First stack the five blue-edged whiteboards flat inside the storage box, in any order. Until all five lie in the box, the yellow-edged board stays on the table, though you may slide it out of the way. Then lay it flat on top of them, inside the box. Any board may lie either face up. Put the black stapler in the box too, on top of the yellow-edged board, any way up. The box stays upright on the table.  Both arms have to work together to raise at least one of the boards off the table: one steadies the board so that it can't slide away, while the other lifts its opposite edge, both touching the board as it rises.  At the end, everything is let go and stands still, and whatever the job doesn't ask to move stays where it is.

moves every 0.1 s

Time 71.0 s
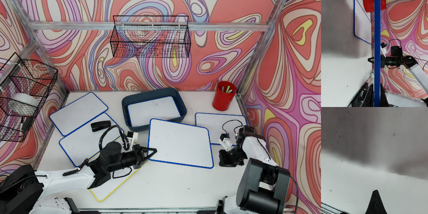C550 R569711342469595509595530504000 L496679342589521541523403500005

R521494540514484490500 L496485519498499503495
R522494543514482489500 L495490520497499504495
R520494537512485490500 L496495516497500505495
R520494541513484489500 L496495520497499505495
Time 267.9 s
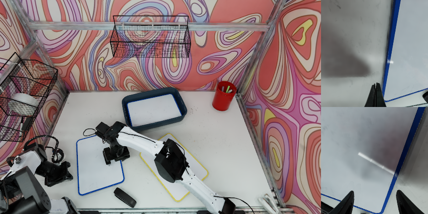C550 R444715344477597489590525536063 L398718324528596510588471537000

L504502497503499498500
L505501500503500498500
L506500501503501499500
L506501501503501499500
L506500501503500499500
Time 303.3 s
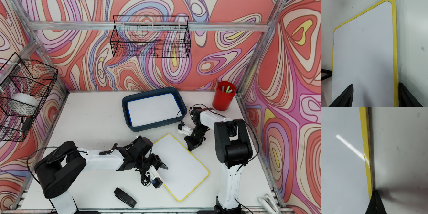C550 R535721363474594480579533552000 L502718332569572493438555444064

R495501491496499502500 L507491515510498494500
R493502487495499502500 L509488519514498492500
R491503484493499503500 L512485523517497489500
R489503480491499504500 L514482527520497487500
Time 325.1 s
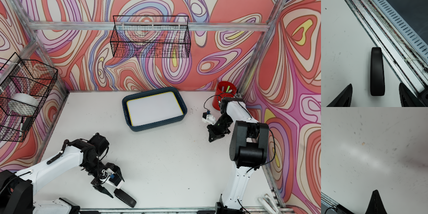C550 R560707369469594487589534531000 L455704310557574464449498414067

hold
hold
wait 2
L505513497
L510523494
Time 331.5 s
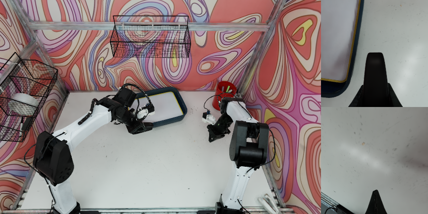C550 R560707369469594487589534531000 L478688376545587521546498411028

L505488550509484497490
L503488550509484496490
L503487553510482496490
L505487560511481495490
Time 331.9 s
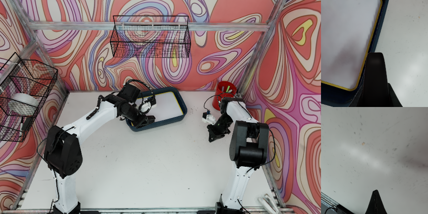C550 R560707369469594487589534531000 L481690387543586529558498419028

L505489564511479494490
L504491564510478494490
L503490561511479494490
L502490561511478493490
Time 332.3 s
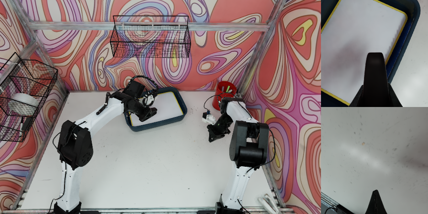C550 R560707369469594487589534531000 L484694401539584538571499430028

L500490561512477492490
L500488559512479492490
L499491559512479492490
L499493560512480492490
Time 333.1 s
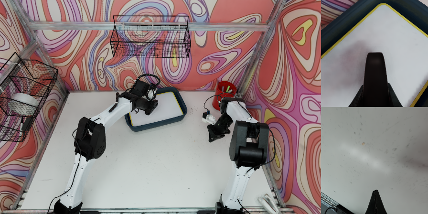C550 R560707369469594487589534531000 L487704420534578552587495451028

L495512519509495498490
L495508519509496498490
L496501520509496498490
L495501517507496499490
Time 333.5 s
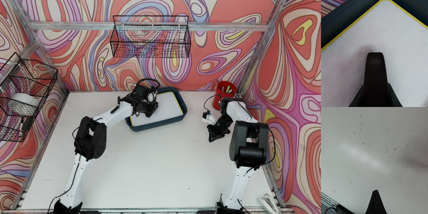C550 R560707369469594487589534531000 L487708421535576555587495451028

L493503515506496500490
L493502513505497501526
L492502512504497501526
L492502511503497501522
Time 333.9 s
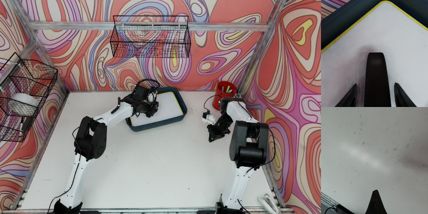C550 R560707369469594487589534531000 L488709422536575556587495451052

L492501511504497501500
L492501511504497501500
L492501512504497501500
L493492511503497501500
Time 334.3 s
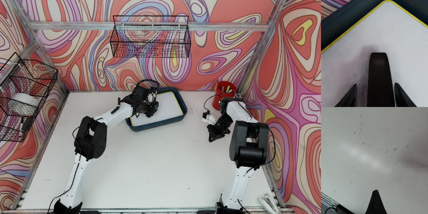C550 R560707369469594487589534531000 L487710423535575557588496452053

L495484509503498501500
L498467505
L500452503
L499444501
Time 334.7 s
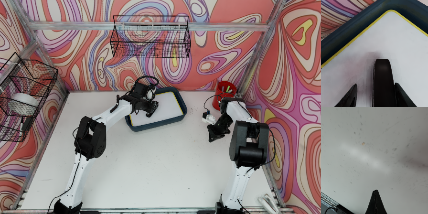C550 R560707369469594487589534531000 L486703426534573559589497454053

L498442498
L497460495
L496479493498500502500
L495496492496500503500
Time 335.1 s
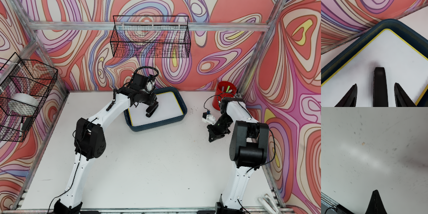C550 R560707369469594487589534531000 L487691426534572560589497454053

L496499493497500502500
L498495496
L499493499
L500492500
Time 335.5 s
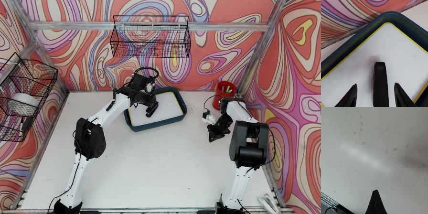C550 R560707369469594487589534531000 L486692425533574558589497454053

L500491501
L501493501
L500495501
L500495500
L500495500
L500496500
L500496501
L500496500
L500496500
L500496500
L500496500
L500496500
L500496500
L500497500
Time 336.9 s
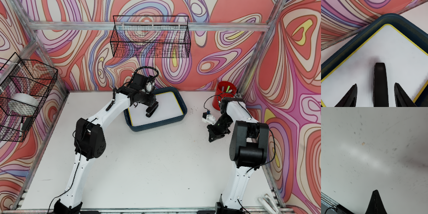C550 R560707369469594487589534531000 L486691425533574559589497454053

L500497500
hold
hold
L500502500
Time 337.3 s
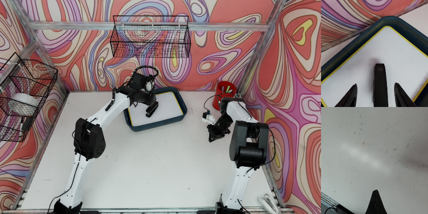C550 R560707369469594487589534531000 L486690425533573559589497454053

L500503500
R500500500500500500540 L500502500
R500500500500500500540 L500502500
R500500500500500500540 L500502500
R500500500500500500520 L500502500
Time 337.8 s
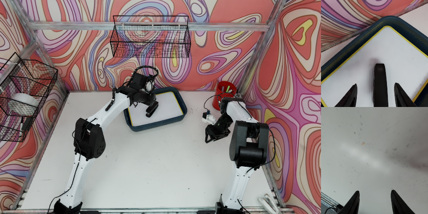C550 R560707369469594487589534531052 L486690425533573559589497454053

R500500500500500500511
hold
hold
hold
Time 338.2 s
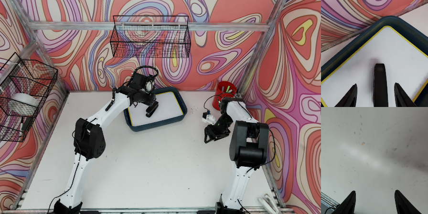C550 R560707369469594487589534531058 L486690425533573559589497454053

hold
hold
hold
hold
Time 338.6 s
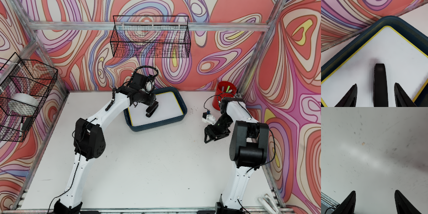C550 R560707369469594487589534531058 L486690425533573559589497454053

hold
hold
hold
hold
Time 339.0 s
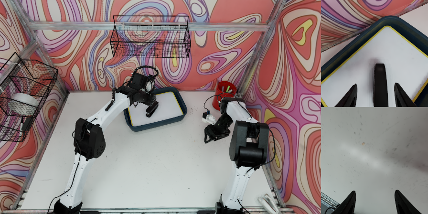C550 R560707369469594487589534531058 L486690425533573559589497454053

hold
hold
hold
hold
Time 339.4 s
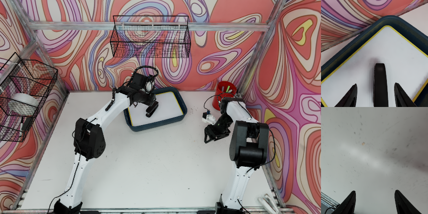C550 R560707369469594487589534531058 L486690425533573559589497454053

done
